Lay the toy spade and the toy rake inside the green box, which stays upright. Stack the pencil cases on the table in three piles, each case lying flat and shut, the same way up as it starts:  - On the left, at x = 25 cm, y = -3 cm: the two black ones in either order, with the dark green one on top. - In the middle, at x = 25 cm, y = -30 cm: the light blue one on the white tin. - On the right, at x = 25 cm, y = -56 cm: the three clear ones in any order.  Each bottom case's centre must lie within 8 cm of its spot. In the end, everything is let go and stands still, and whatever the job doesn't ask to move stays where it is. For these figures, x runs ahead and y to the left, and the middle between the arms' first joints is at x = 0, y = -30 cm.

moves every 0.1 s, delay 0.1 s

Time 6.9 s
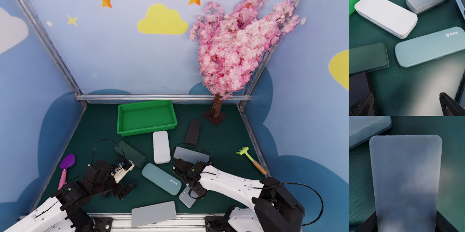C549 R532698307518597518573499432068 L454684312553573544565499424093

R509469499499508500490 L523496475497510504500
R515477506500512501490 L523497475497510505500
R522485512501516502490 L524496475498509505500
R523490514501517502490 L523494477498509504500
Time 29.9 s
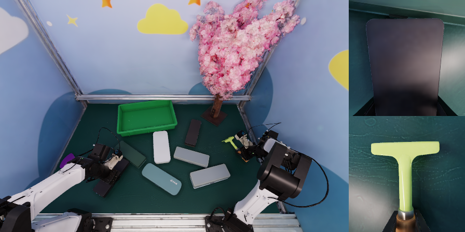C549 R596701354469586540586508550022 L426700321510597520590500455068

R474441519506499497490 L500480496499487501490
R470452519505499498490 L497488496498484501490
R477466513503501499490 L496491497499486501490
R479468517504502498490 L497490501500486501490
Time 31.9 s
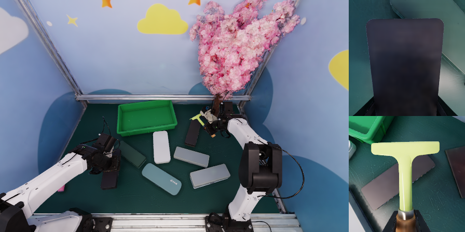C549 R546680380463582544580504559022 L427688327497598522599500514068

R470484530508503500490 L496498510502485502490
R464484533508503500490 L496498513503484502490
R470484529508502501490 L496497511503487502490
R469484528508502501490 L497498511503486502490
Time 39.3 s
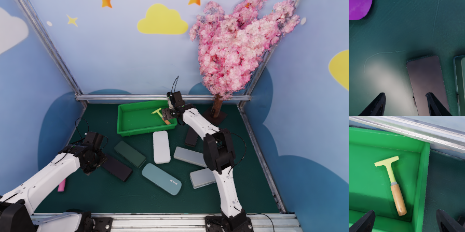C549 R500677407476574563594502534087 L405688331474593527569498572059

R541499489500520498500 L465493507509520507500
R541500488500520498500 L466493506508522507500
R543504487500521498500 L466493507508524507500
R542507487499520498500 L467493508508523507500
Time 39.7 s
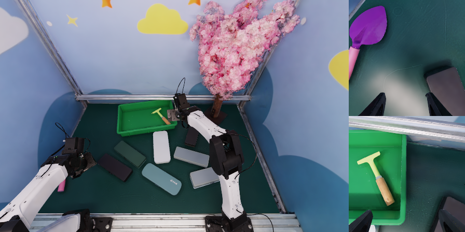C549 R510676402487575565598502518091 L391687329473590534578500563059

R544508487499521498500 L467495507508524506500
R544508487499522498500 L466497508508526506500
R542508487499520498500 L468497508508524505500
R540513486499520498500 L470495509510526506500
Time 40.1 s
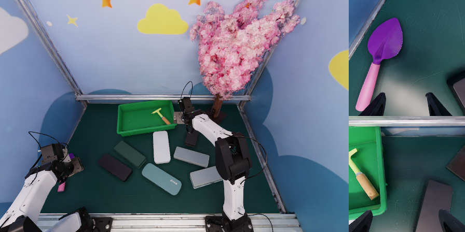C549 R521678397499576565600502500091 L378689325475589539585501552059

R537516487498519498500 L473494512510526505500
R533519487498518497500 L474494511510524505500
R528516490498515497500 L480492514510522505500
R523516492498513497500 L485490516510519506500
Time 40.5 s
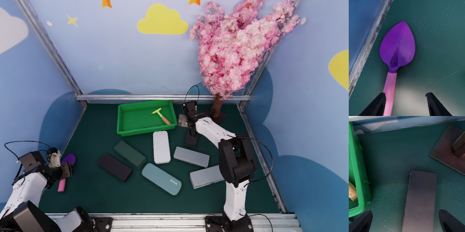C549 R529682393508577563599502485091 L369691323482588544592500539059

R519514494499511497500 L487488517511516506500
R516514495499509497500 L487488516510513506500
R515515495499508497500 L487488515510511506500
R514514495498508496500 L487489514509510506500
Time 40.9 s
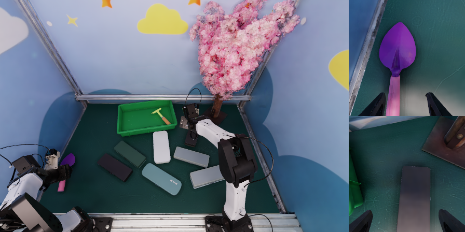C549 R532685391513578562597502477091 L367693323487587548596499528059

R513514496498507496500 L487489514509509506500
R513516496498507496500 L487490513509508505500
R513518495497507496500 L488489513508508505500
R512518495497506495500 L489488513508507505500
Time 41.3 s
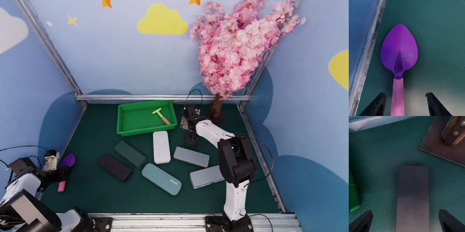C549 R533686391515577562596503473091 L366694323488586550597499524059

R511516495497504495500 L491487513508506505500
R510516495496503495500 L491486514508504505500
R510516495496503495500 L491486514508504504500
R510515496496503495500 L492486513508503504500
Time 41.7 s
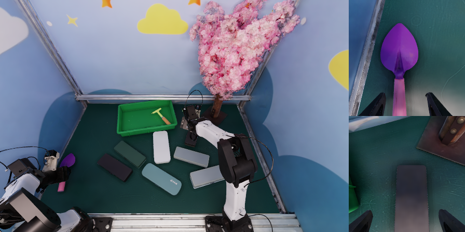C549 R533686390516577562596504471091 L365694323489586551598500521059

R509515496496503495500 L492486513507503504500
R508515496496502495500 L493488511506503504500
R507515496496502496500 L494491508505502503500
R505513496496501497500 L497496504503501501500
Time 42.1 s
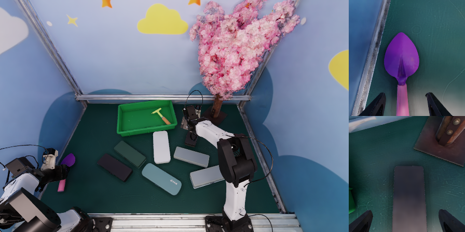C549 R534687390519577562595501469091 L364691325488583555598502519059

R503509496497500498500
R502504498
hold
hold
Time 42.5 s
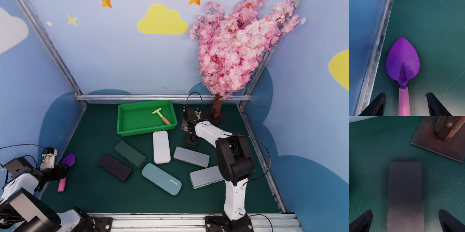C549 R535690389521578559595498469091 L363691326488581557598502518059

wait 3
R496505503501500501500
R493512505502499501500
R493518505
R493520504
R494517505
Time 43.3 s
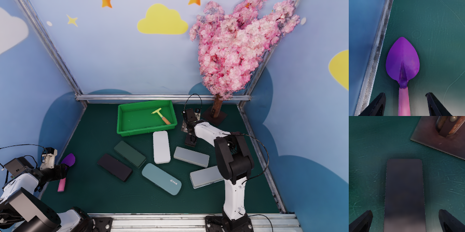C549 R536694389521579558595497469091 L363691326488581557598502518059

R495514506503500502500
R495512506504500502500
R495513505503500502500
R495511504503499501493
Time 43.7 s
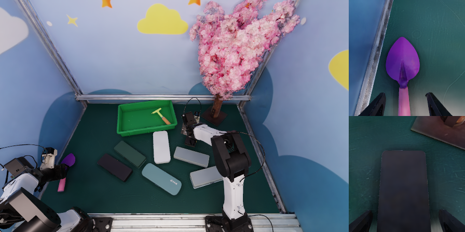C549 R536701389521579558595497469091 L363691326488581557598502518059

R495509504502499501493
R495505503502499501461
R495501504502500501465
R496500502502500501481
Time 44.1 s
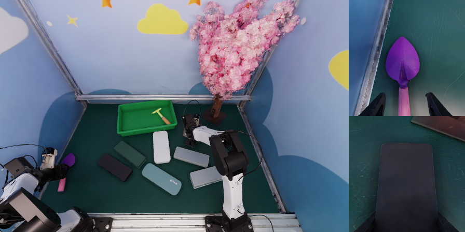C549 R536704389522579557595497469068 L363691326488581557598502518059

R496501501501500501482
R498486501501498501482
R500470502
R496452499500492501490
R492435495500487501490
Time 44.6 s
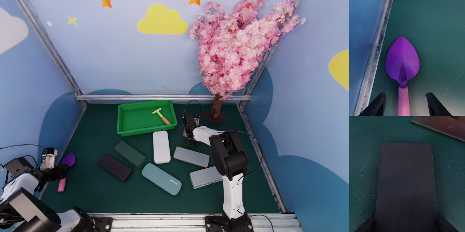C549 R536703388522580556595496469068 L363691326488581557598501518059

R474420492503481502490
R474432496505484503490
R463436493505481504490
R455453487504481504490
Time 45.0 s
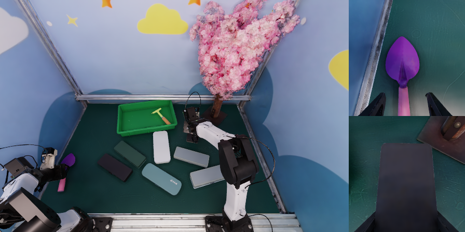C549 R533687386515580558598495481068 L363691326488581557598501518059

R450459483503481504490
R448457484506483505490
R459459490507487505490
R460464490507488505490
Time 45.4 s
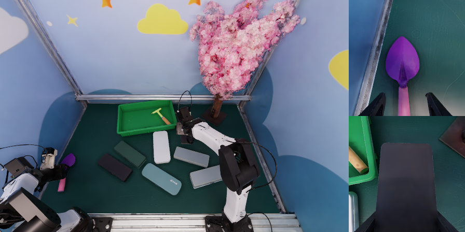C549 R521683380505581558600495498068 L363691326488581557598501518059

R458469488507487505490
R452473484507486506490
R460473488506488506490
R460475488506488506490
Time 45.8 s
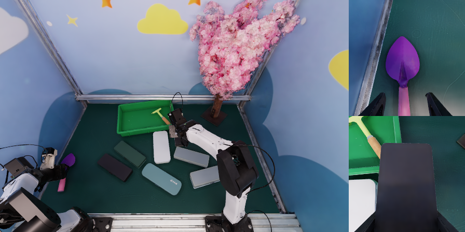C549 R510681376498581559599495509068 L363691326488581557598502518059

R459476489506488506490
R453476487506487506490
R457476490506488507490
R456476489505488507490
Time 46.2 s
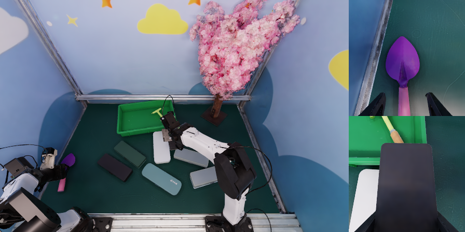C549 R500681370492581558598495520068 L363691326488581557598502518059

R455476489505488507490
R450477486505486506490
R457480488504488506490
R457485486503488505490
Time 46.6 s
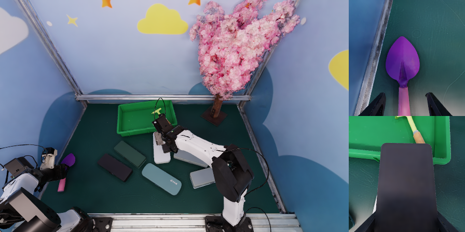C549 R489679365485580558595496530068 L363691326488581557598502518059

R457488485502488504490
R452489482501486503490
R460488485501488503490
R460488483501488504490
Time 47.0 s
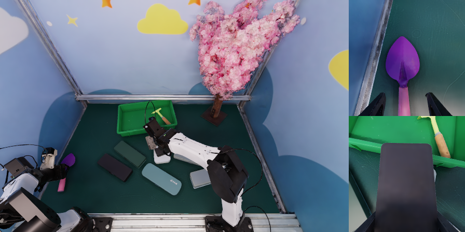C549 R479679360478580556591496541068 L363691326488581557598502518059

R459488483501488504490
R453488480501486504490
R459488484501488504490
R459489481501487504490
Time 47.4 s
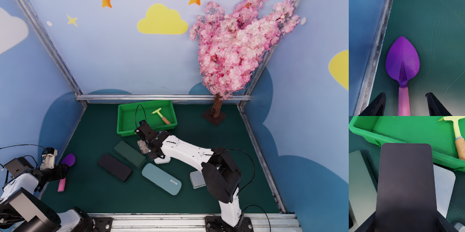C549 R469679355473580553587496550068 L363691326488581557598502518059

R458489481501487504490
R452489479501486504490
R459488482501488504490
R459490481500487504490
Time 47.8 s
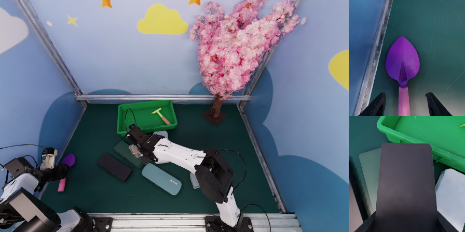C549 R458679350467580550581496559068 L363691326488581557598502518059

R459490480500487504490
R452491478500485504490
R460491481500488504490
R459493478500487504490
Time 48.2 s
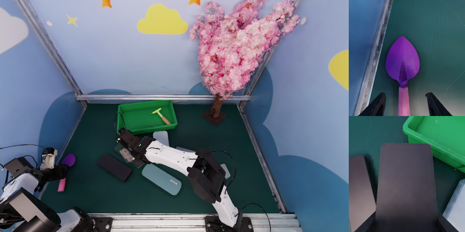C549 R448680345462580546574497567068 L363691326488581557598502518059

R459494479500487505490
R453495478501486505490
R460494480501487505490
R459500480501487506490
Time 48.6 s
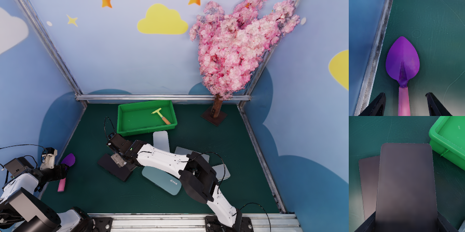C549 R437682340457580541566497575068 L363691326488581557598502518059

R460503483501487506490
R457504486501487507490
R459500487501488508490
R469500489501489508490
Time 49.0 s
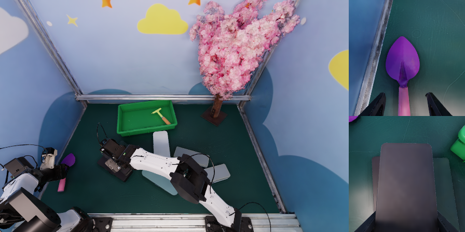C549 R430688336454581536559497581068 L363691326488581557598502518059

R476498492501491508490
R480497495501492508490
R484501495501494506490
R487506495500494504490
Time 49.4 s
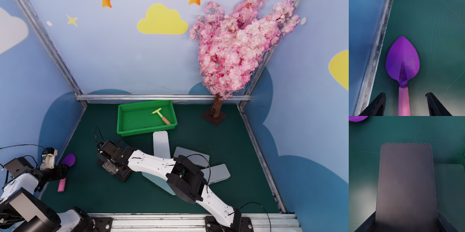C549 R426690335450580534554498584068 L363691326488581557598502518059

R488507495500495504490
R488506495500495504490
R488504495500495505490
R488503495500495505490
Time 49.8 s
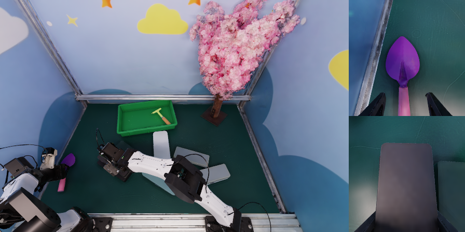C549 R426694334451581533552497585068 L363691326488581557598502518059

R488500496500496505490
R488497496500496505490
R488495496500497505490
R488494496500497505490
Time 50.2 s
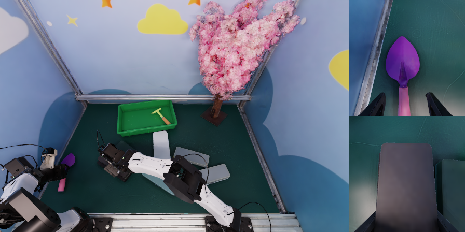C549 R426696334451581532551497586068 L363691326488581557598502518059

R488494496500497505490
R489494497500497505490
R490494497500497505490
R492495498500498503490
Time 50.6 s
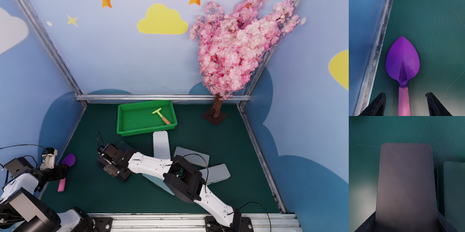C549 R424696334449580531550498587068 L363691326488581557598502518059

R495496499
R497498499
R498497499
R498495500
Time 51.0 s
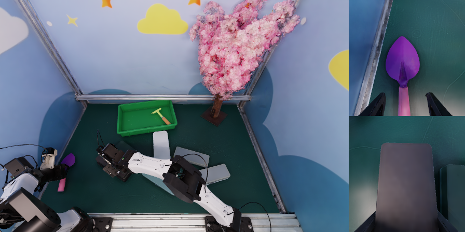C549 R423696333447579530549499587068 L363691326488581557598502518059

R498495500
R499496500
hold
hold
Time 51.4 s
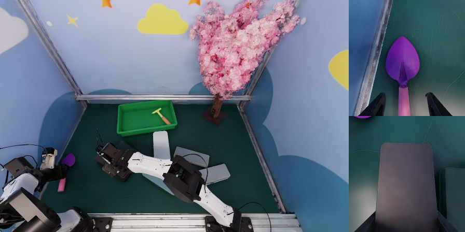C549 R423695334446579531549500587068 L363691326488581557598502518059

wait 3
R503508505500501501490 L496507504501497504492
R504517510 L492515507502494508492
R505518509500501500524 L495523505501495507500
R506517506500501499524 L500527501500496503500
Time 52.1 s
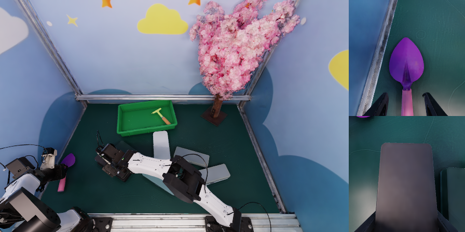C549 R422696333446578531549500587070 L362693326484581557598505521052

R506503506500501499519 L498522501501497502500
R506493505 L498519502
R509486504499501498500 L500518502501499501500
R511479503498501497500 L501518501
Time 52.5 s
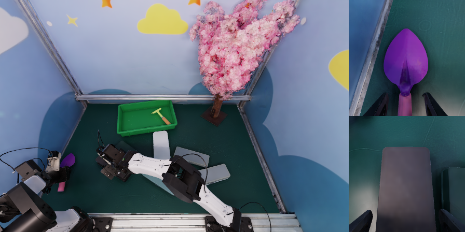C549 R422696334446578531548499588091 L362700326482581556597506523052

R510466503 L502515500500500500484
R509453503 L504513499500500500484
R508451504 L504510499500500500491
R524464499499501498500 L505508499500500500464
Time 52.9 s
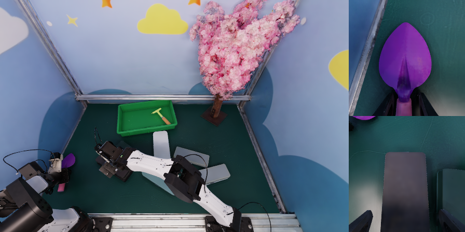C549 R422690334447580530548499588091 L362704326482581555597506523036

R540478494497502495500 L506508498499500499464
R550488492496502493500 L507508497499500498484
R551490493495502493500 L508509496498500497484
R551492492495502493500 L510510494497500497484
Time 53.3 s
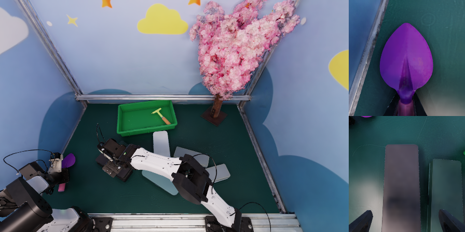C549 R431685332451583528549499587091 L361704326481581556597507523017

R551493491495502492500 L511511493497500496490
R552493489495501492500 L511504491496500495490
R552493489495501492500 L512497489495501493490
R552494489495501492500 L512490487494501492490
